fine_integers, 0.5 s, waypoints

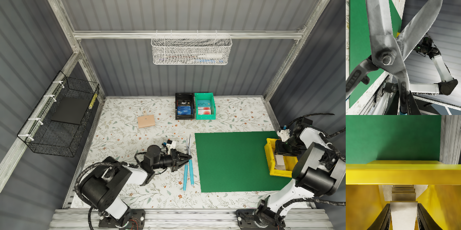R 287 -478 56, 10 -1 -99, -13 -99 0, 35. L 233 2 128, 20 -97 -16, 20 -12 97, 13. Camera -108 61 900, 61 2 -79, 0 -100 -2
28731,-47767,5647,31270,-2060,1570,3471,23263,227,12813,17001,3255,234,1261

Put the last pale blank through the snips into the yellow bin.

28752,-47712,5631,31300,-2058,1595,4971,24067,363,14480,17193,2598,1068,0
